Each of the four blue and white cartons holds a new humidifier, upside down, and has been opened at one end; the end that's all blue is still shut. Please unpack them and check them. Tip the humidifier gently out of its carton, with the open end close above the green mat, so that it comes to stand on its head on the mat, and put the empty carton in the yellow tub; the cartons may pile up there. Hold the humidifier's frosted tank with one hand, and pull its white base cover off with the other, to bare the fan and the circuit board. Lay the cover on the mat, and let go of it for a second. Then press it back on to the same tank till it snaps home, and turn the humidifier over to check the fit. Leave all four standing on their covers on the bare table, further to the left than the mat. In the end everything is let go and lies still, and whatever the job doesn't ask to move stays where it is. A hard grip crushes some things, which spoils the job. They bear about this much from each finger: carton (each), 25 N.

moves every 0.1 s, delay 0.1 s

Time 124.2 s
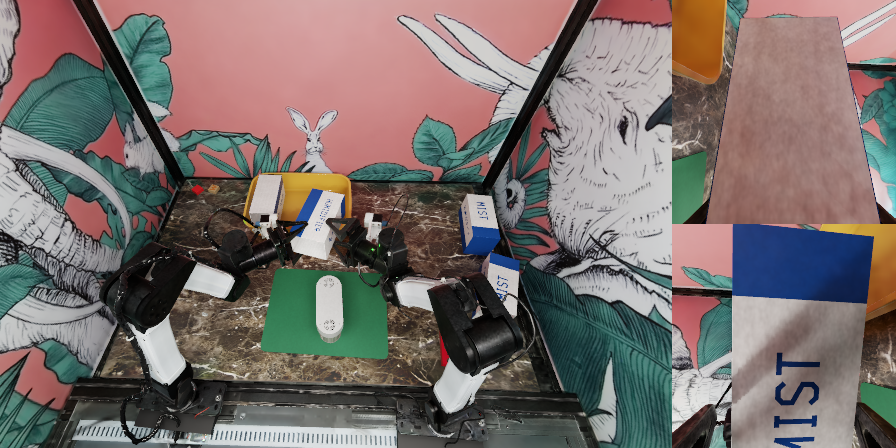C553 R497673373419514558514599496095 L484675373592501539500400503079

R523508476501504490500 L492515529500498517500
R520512473501505487500 L490510530502498518500
R517521469499506483500 L491506529503498518500
R515527466497506482500 L492503529504499517500
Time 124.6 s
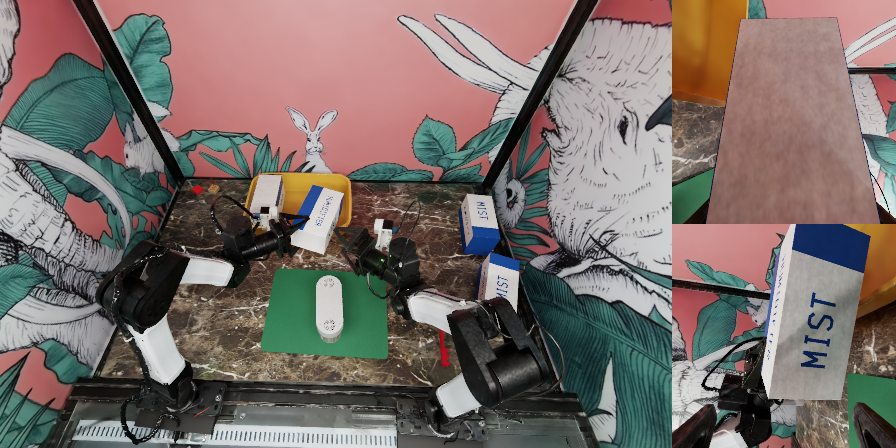C553 R504671364422517561522597501095 L482678381590515541515401504079

R514527464498506480500 L491500529505498517500
R514530463497506479500 L490502528505498518500
R514532465496506479500 L489504525504498518500
R517533464496507478500 L488504524504498519500
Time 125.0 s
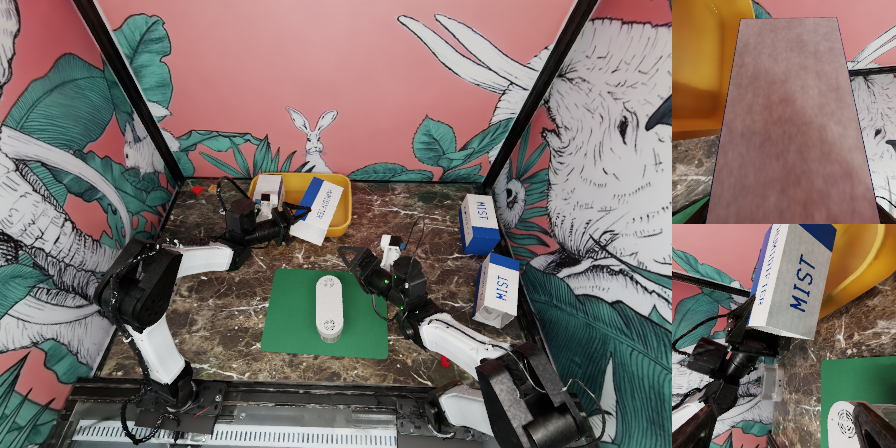C553 R507673352429526565537593504095 L482678388587527542529404500079

R519534463496509477500 L487506523503498520500
R519534465496509477500 L488507521503498518500
R521532465498510476500 L487507520503498520500
R524531464499512475500 L485510520503497521500
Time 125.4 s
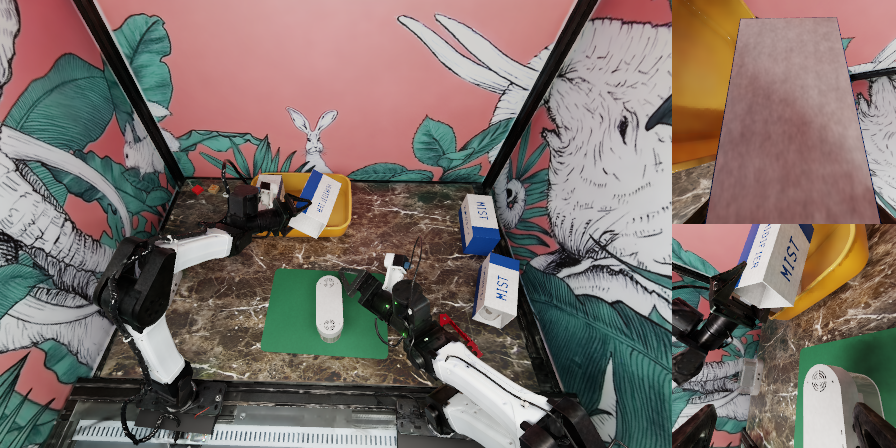C553 R510676339438534570553585506095 L480677394580540545546411497079

R523530470498511477500 L486510517502498519500
R522526469500512477500 L486511517502498521500
R520524468502512475500 L485513517502497524500
R510527463503509473500 L485513519503497527500
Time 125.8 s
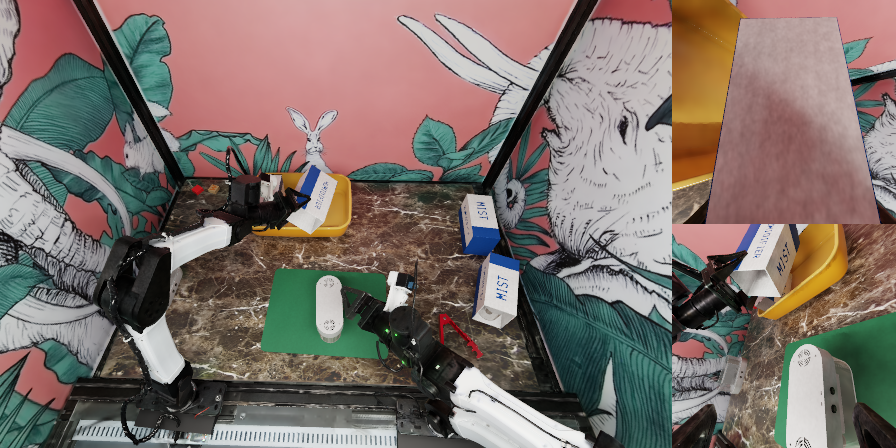C553 R511677328445537575563577508095 L477676398572550548559420494079

R508526467504508472500 L485515519503497529500
R508527478504511471500 L486518517502498530500
R506525485505512470500 L486520515501498531500
R503517494507513471500 L485519515501497531500
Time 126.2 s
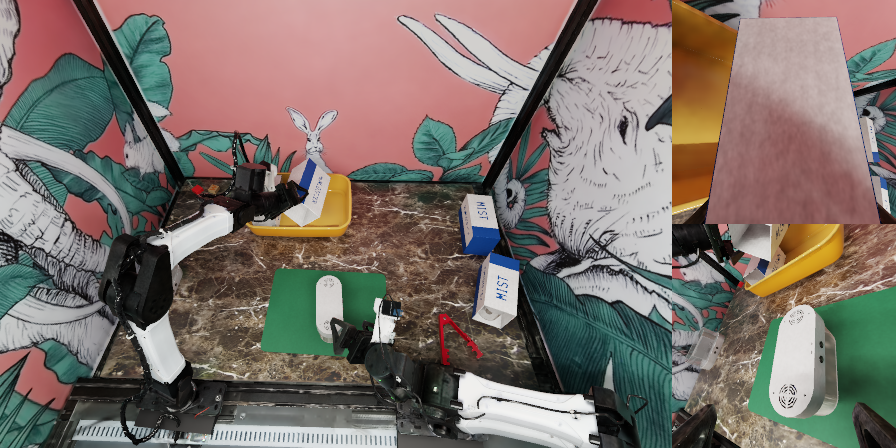C553 R507685314455547575581557513095 L473675403555564554579439492079

R500512499509513473500 L484518516501497531500
R499510502510512474500 L484516516501497531500
R497509501511511475500 L483516516501497531500
R497509501511511474500 L484515516501497531500
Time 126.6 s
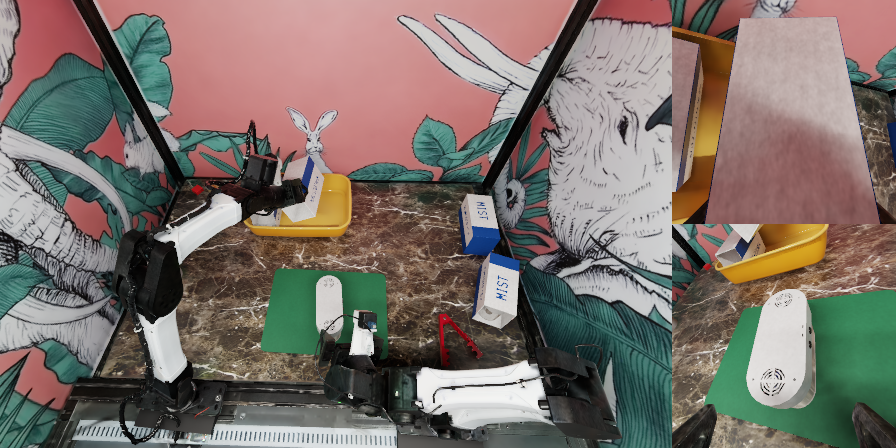C553 R503690312471552580594533511095 L471675407537573557591459492079

R496507501512510475500 L484515517502497531500
R496507501511510475500 L487513519503497528500
R497507500511508476500 L489512520504496526500
R502502500509506482500 L493520520504497520500
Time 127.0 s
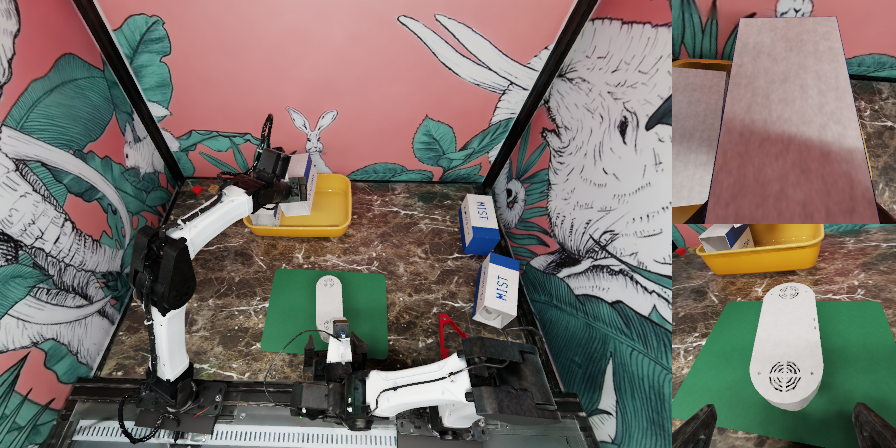C553 R496695311490551585599509506095 L469675412515577562599486493079

R510498501508504487500 L495527519504497516500
R514495502506503491500 L495541514502498512500
R512495503506502492500 L495548512500498509500
R509495502505502493500 L495552508499499507500
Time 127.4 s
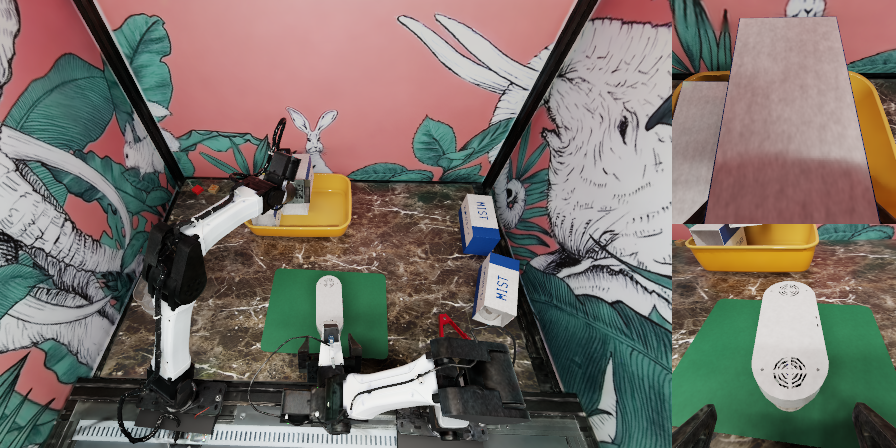C553 R496695311495549587600504504095 L468680415506576565600497494079

R508495502505502494500 L496550506498499506500
R507497501504501494500 L497543506499499504500
R507499501503500494500 L498536506500499503500
R506500500502500495500 L498531506
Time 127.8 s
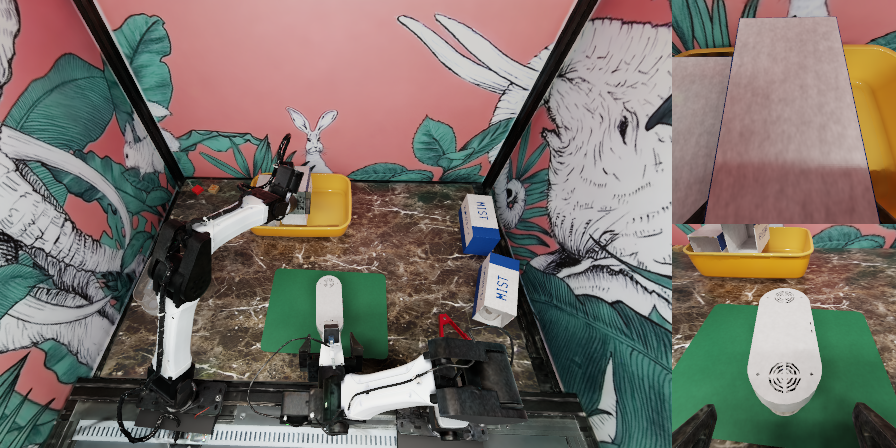C553 R497694312497547588600501503095 L467691415503578563600501495079

R504501500501500497500 L498528505499500503500
R502502500 L498527505499500503500
L498527504498500503500
L497527503498500503500
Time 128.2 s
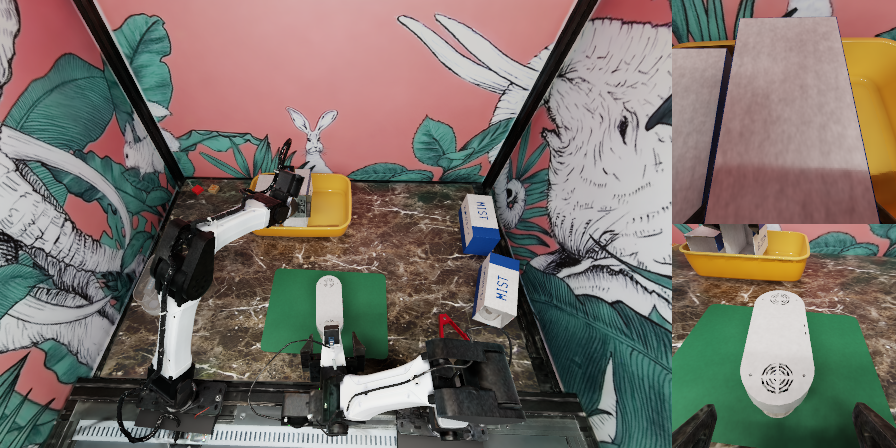C553 R498694312499545589600498502095 L467695415503577564600501495079

L497528503498500503500
L497529502498500503500
L497526503498499503500
L497523503498499503500
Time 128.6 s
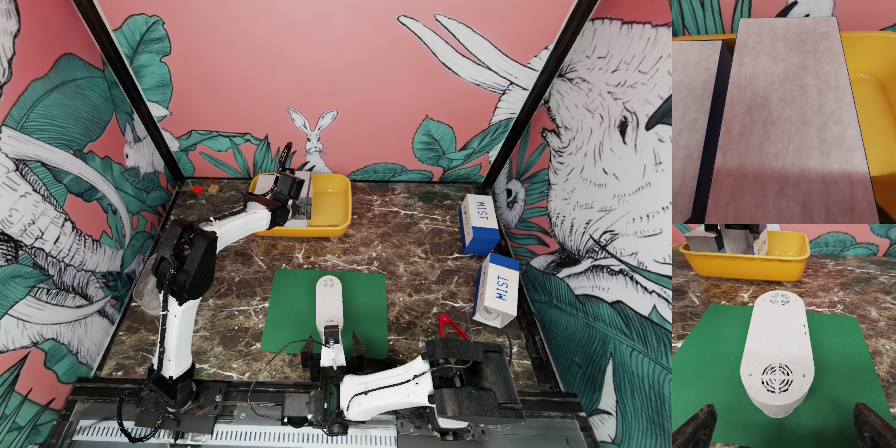C553 R498694312499545589600498502095 L467698415503577563600501494079

L497520503498499503500
L497518503498499503500
L497518503498499503500
L497515502498500502500
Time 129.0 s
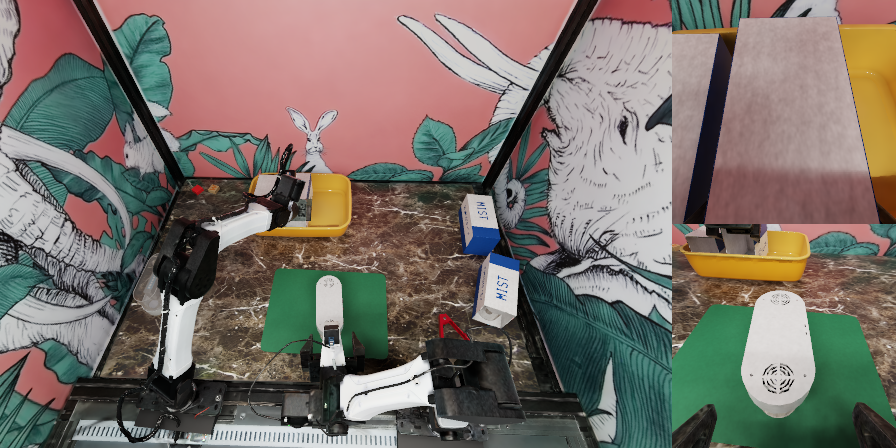C553 R498694312499545589600498502095 L467700415502578563600502495079

L498507502
L498500502
hold
L499501500500500500514
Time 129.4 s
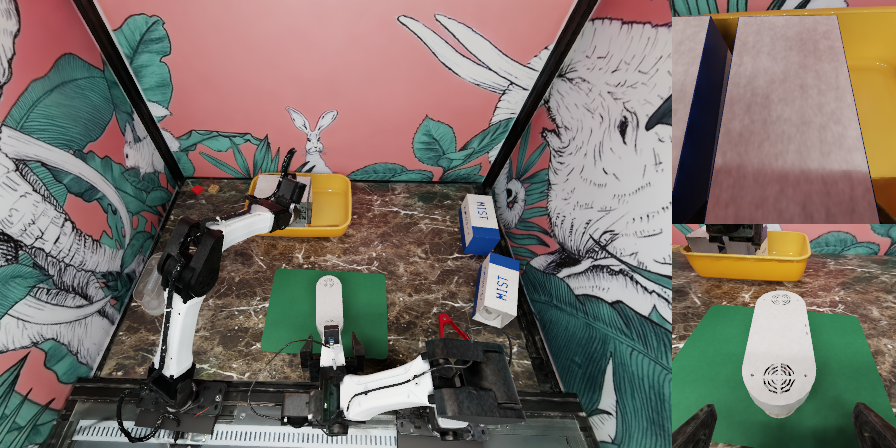C553 R498694312498545589600499502095 L467703415500579562600504495079

L499502499499500501512
L498499496498500501507
L497497493497500502500
L497483490
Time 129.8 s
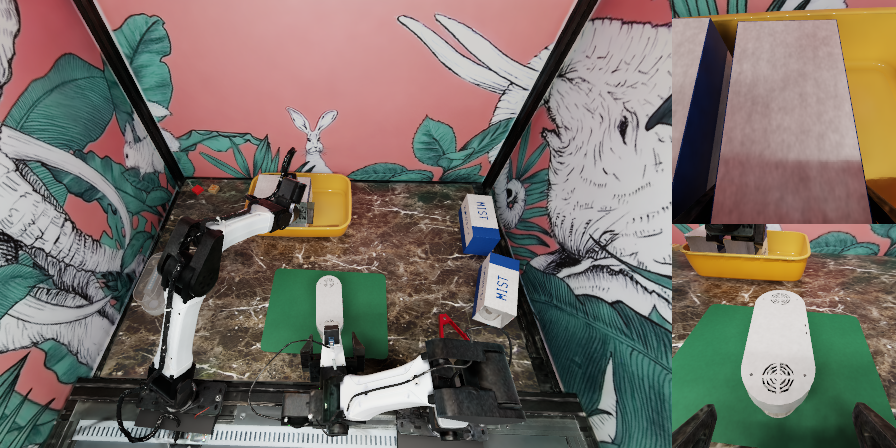C553 R498694312498545589600498503095 L467703415500579562600504494090

L496470488499499501500
L496456482500498499500
L497444475503498498500
L498446464502497497500
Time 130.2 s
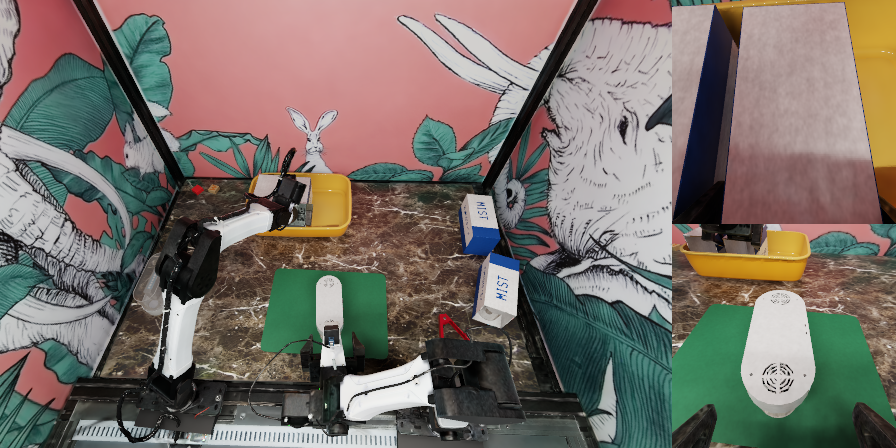C553 R498694312498545589600498503095 L466700412498581559600506494090

L497460454499497498500
L494480454496497499500
L494494452492496500500
L495498450490496500500
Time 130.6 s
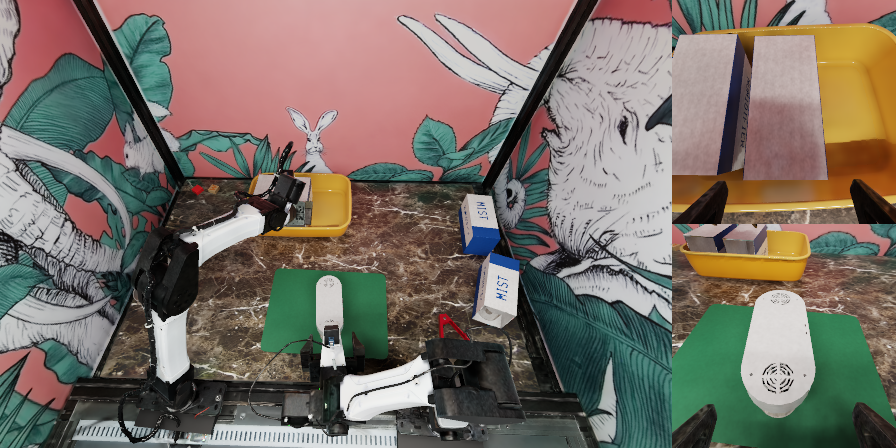C553 R498694312498545589600498503095 L467688402500579561600504495090

L498496448489496499500
L502493446488496499500
L505492446487496498500
L506494446486495498500
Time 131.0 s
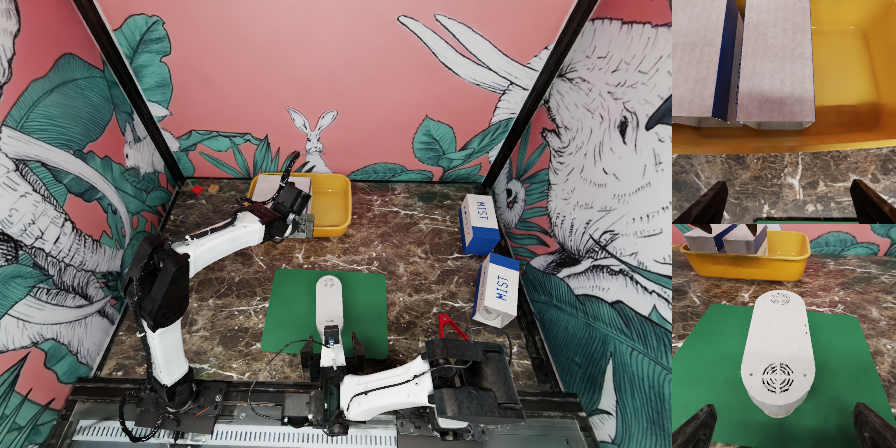C553 R498694312498545589600498503095 L470689387499586552600504495090

L508495446484495498500
L510494447483495497500
L513490450484496496500
L514490449484496495500
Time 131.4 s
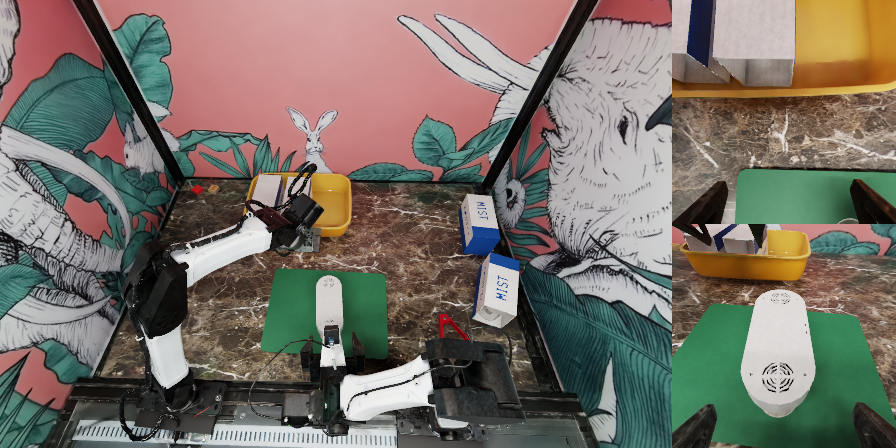C553 R498694312498545589600498503095 L474689375498591541600503497090

L514492448483496496500
L513493448482495497500
L514493448482495497500
L514496447481495497500
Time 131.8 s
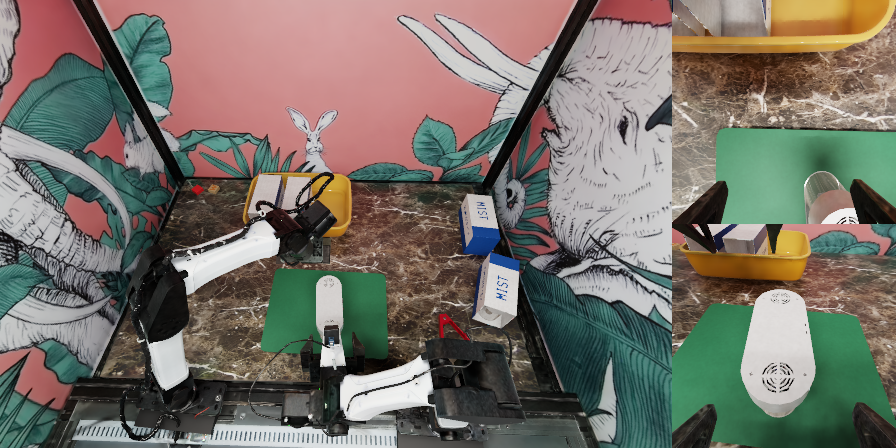C553 R498694312498545589600498503095 L482687362502595530600499497090

L512502447480496499500
L513505447480497500500
L513504450481497500500
L512502453482497500500
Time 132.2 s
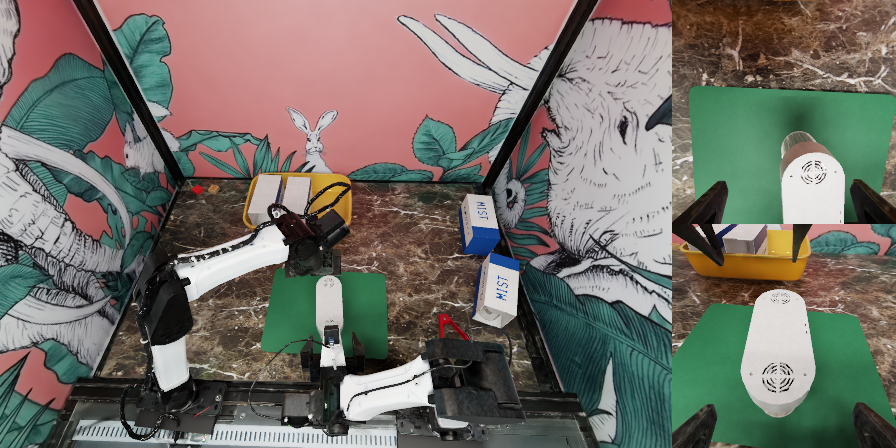C553 R498694312498545589600498503095 L490686348506599515600494498090

L505500464486497501500
L502500469488497501500
L500501472489497502500
L501501473489498502500
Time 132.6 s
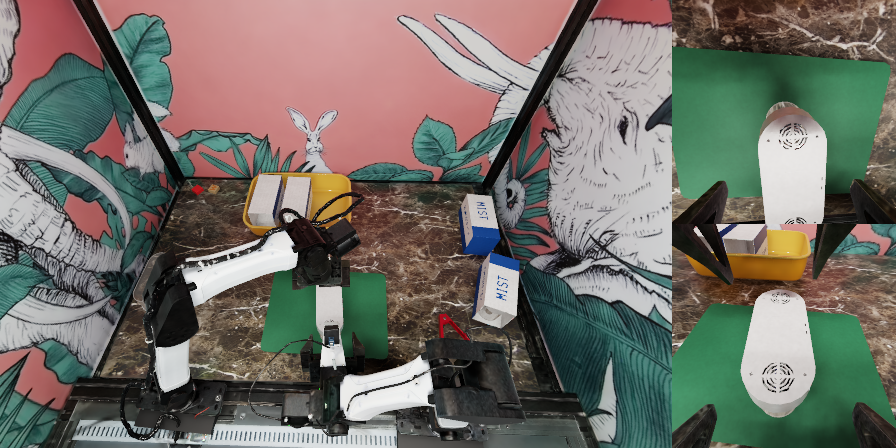C553 R498694312498545589600498503095 L494686340507599507600493500090

L501500474490498502500
L499500477490498502500
L497499479491498502500
L497499480492498502500
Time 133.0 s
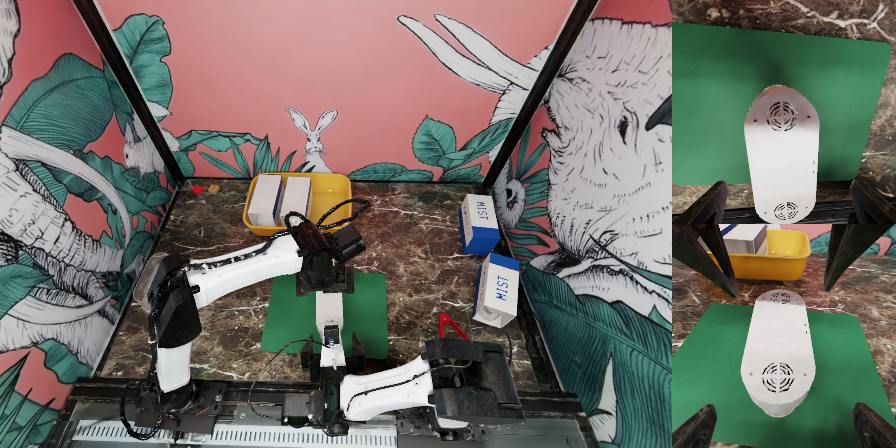C553 R498694312498545589600498503095 L496687336508600503600492500090

L497499480492498503500
L498499480492498503500
L497499483493498503500
L494499486494498503500
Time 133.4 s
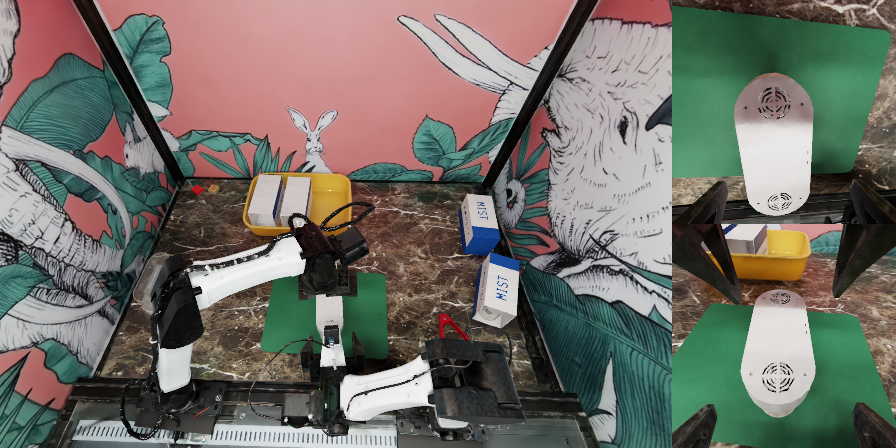C553 R498694312498545589600498503095 L498687334509600500600491500090

L493499488494499503500
L492499489495499503500
L492499489495499503500
L492499490495499503500
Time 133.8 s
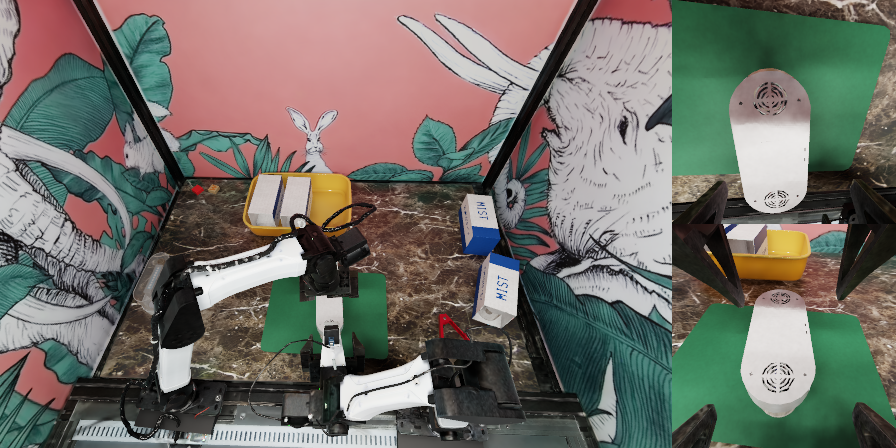C553 R498694312498545589600498503095 L498687333509600499600491501090

L493499491496499503500
L495498493497499502500
L497499496
L499499498
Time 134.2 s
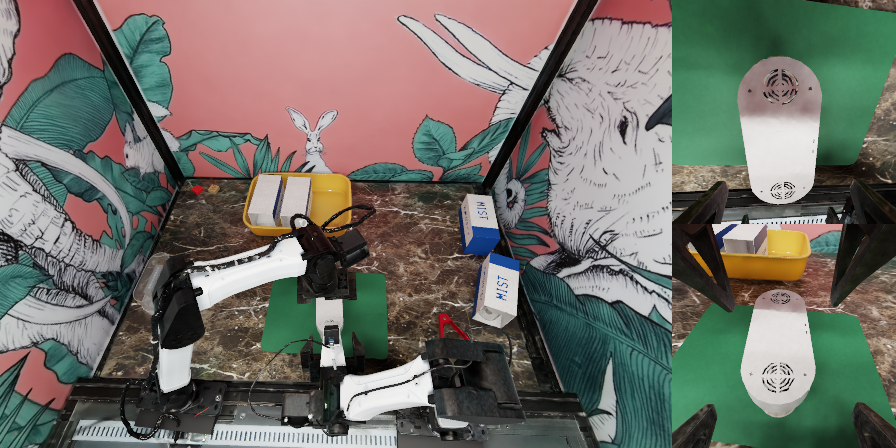C553 R498694312498545589600498503095 L497686331506600495600494502090

hold
hold
hold
hold
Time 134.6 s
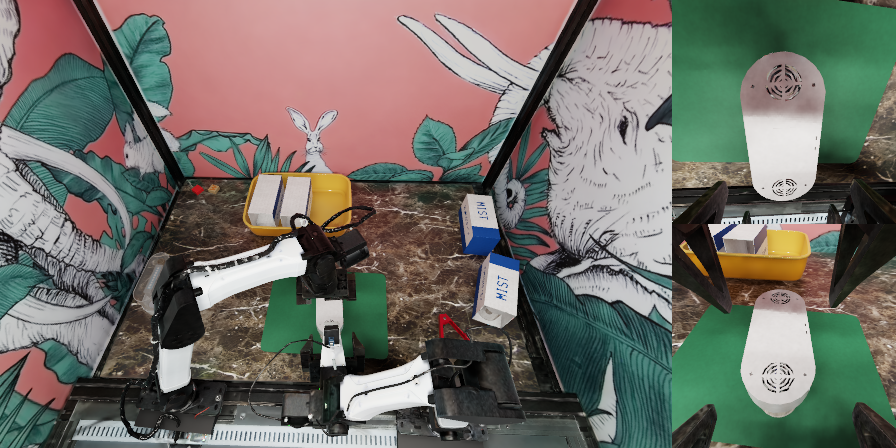C553 R498694312498545589600498503095 L496686330506600494600494502090

hold
R490499504504499504500 L502504501501500499504
R480499508508498508500 L503508501
R484511515512498505500 L502519498499500502500
R492519520515499500500 L500528496498500504500
R498520521514500498500 L498532495497500506500
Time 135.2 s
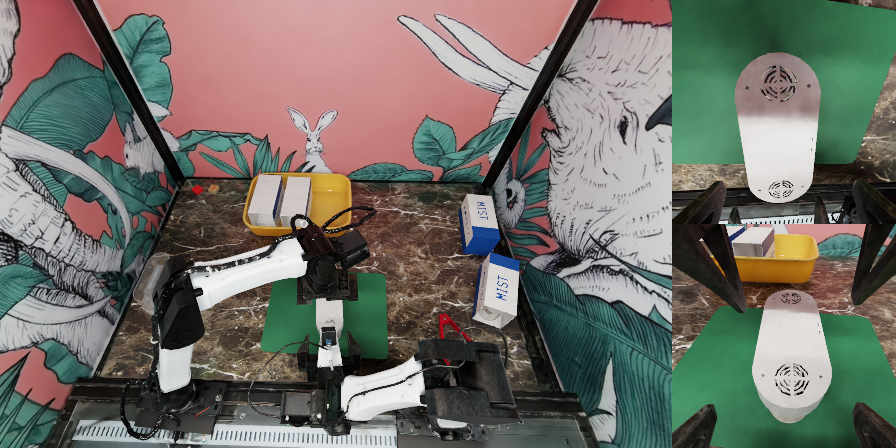C553 R496698313495541591600499505095 L497687330506600494600494502093

R494513518513500501500 L497532495497500506500
R490505515512501506500 L497527496498500505500
R489502513512501508500 L497523496498500504500
R492501512510501507500 L497520496498500504500
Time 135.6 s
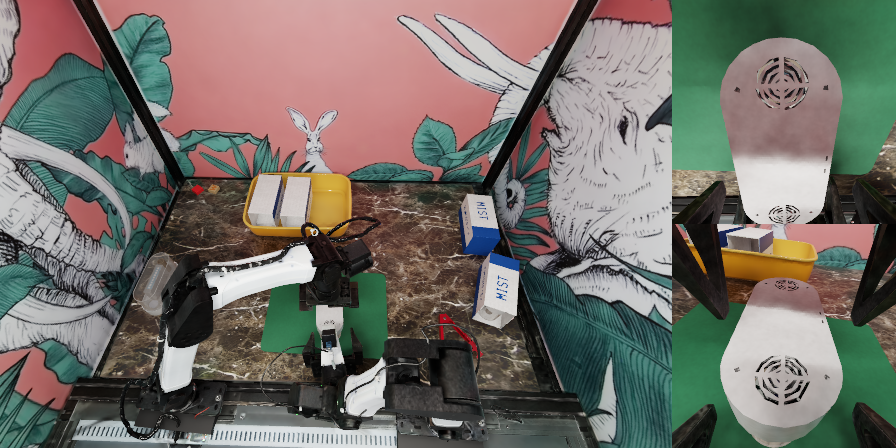C553 R498708319496532595599492506095 L497695329502600492600498502093

R494499511509502507500 L497519497498500503500
R494497510508502507500 L496518497498499503500
R494496508507502507500 L495517496498499503500
R496498507506502506500 L496516496499500504500
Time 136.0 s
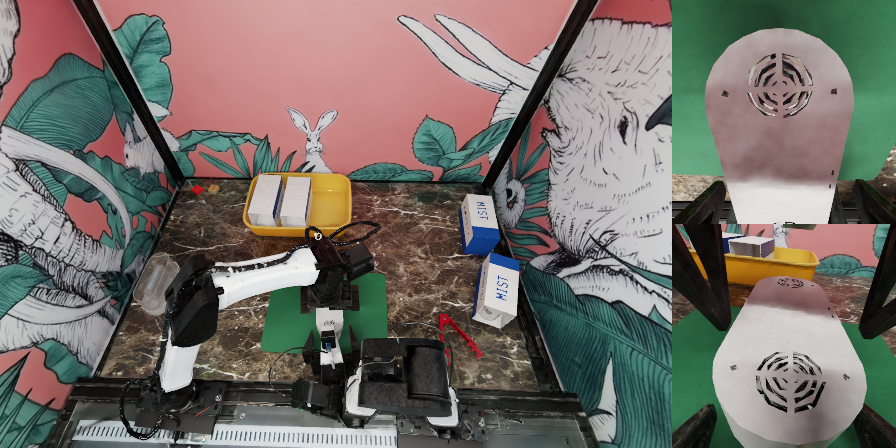C553 R497710321496527596600493507095 L498698328501600491600499502093

R497498507506502506500 L496517496498500504500
R498498507506502506500 L496516497498500504500
R499496505505502506500 L495513498499500503500
R498493504504502506500 L495510498
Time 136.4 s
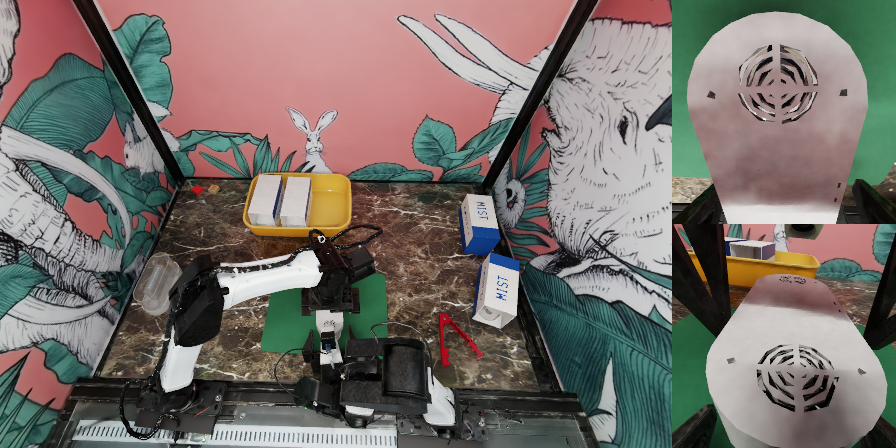C553 R497712322495523597600493507095 L498700328499600490600501502093

R498491503503502506500 L495509498
R500494503502502505500 L495508498
R501495503502502504500 L495508498
R501496503502502503500 L496506499
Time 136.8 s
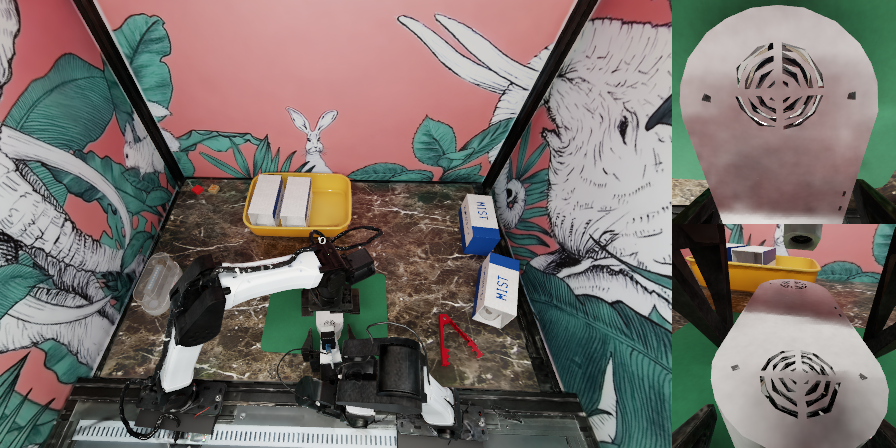C553 R496711322495522597600495507095 L497701327499599490600502502093

R500497502501502503500 L497503500
L499502501
L499502500
hold
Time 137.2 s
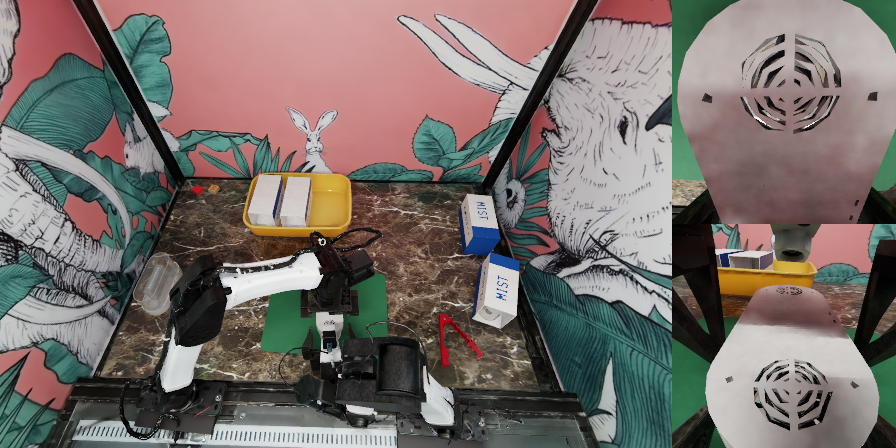C553 R497710323496521598600497505095 L497702327498599490600502502093

R499500500500501500460 L499501501500500501460
R499500500500500500460 L499500501500500501460
R499500500500500500460 L499500501500500500460
R499500500500500500460 L500500501500500500460
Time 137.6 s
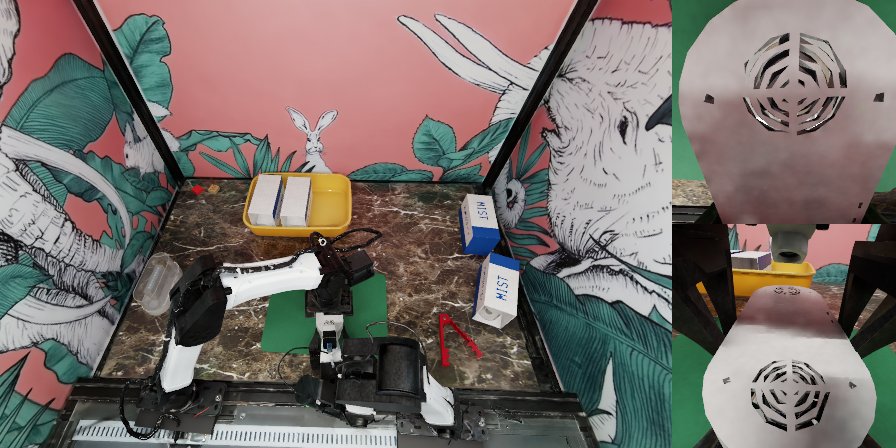C553 R497710323496521598600497504061 L496702327497599490600503502069

R499500500500500500460 L500500501500500500460
R499500500500500500460 L500500501500500500460
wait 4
R500509498497497496490
R501518497494494493490
R501519497494494492490
R501525495491492490490 L501498500
R502530494490491488490 L500497500499500500490
R503533493489490486490 L500496500
R503536493487489485490 L501494500498500500490
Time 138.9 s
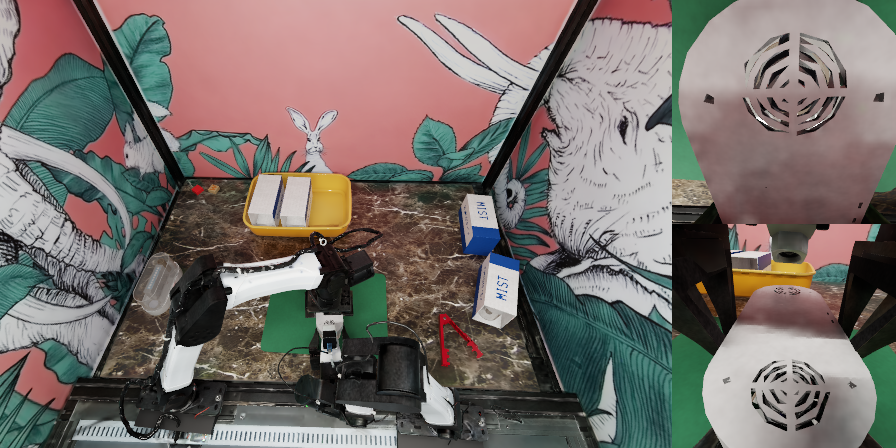C553 R497710323496521598600497504061 L496702327497599489600503502069

R504539492486488484490 L501493500
R504542491485487483490 L501491499497500499490
R505544490484487482490 L501490499497500498490
R505544490485487482490 L501488499496500498490
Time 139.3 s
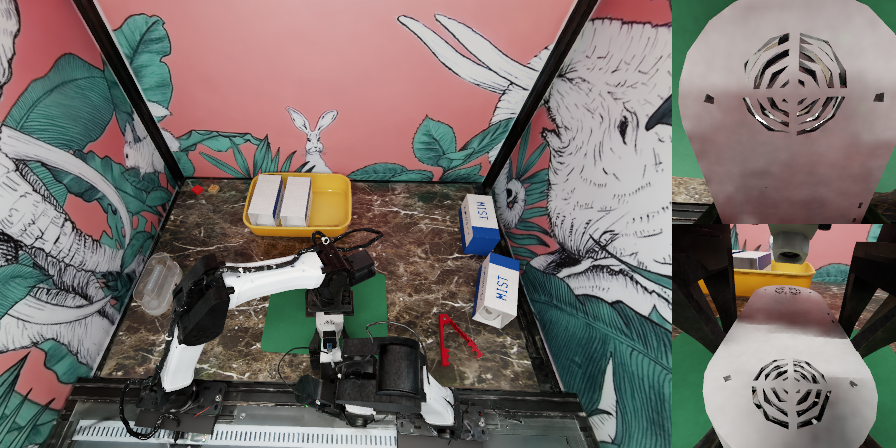C553 R497710323496521598600497504061 L496702327496599489600505502069

R505544490485487482490 L501485500496500498490
R505544490485487482490 L500485500496500498490
R505544490485487482490 L500486500497500498490
R505544490485487482490 L501487500498500497490
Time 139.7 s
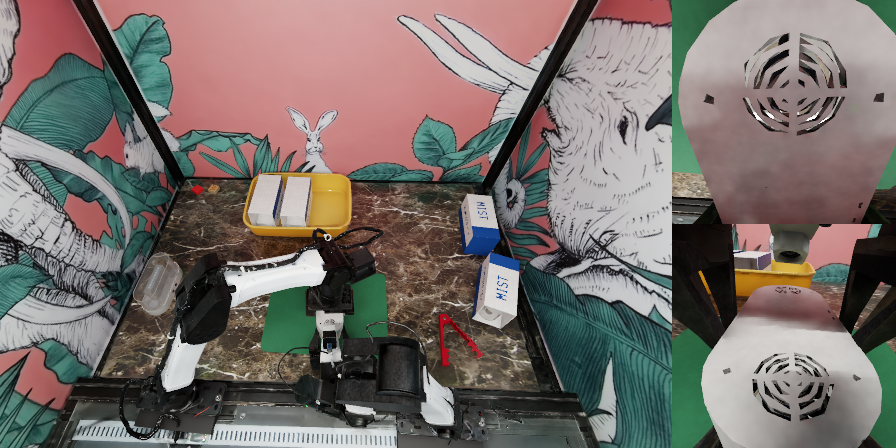C553 R497710323496521598600497504061 L496701327495599486600505502069

R505544490485487482490 L501489499
R505544490485487482490 L501491500
R505544490485487482490 L501491500
R505544490485487482490 L500491500
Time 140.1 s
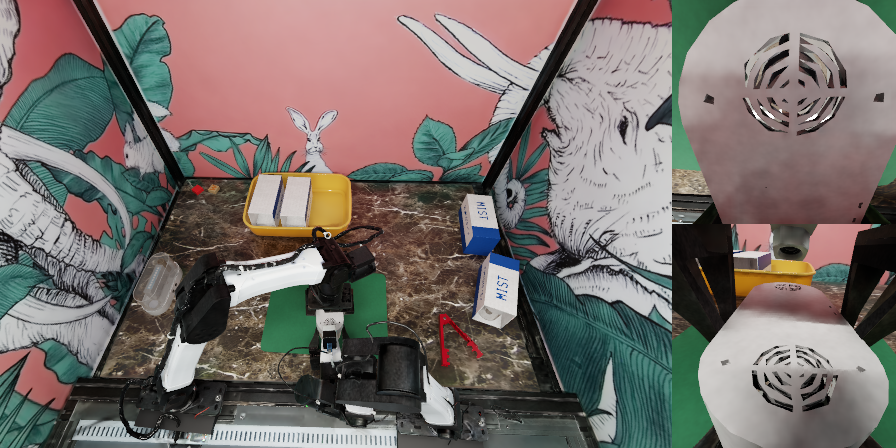C553 R497710323496521598600497504061 L496700327495599485600505502069

R505544490485487482490 L500492500
R505544490485487482490 L500493500
R505544490485487482490 L500493500
R505544490485487482490 L500494500
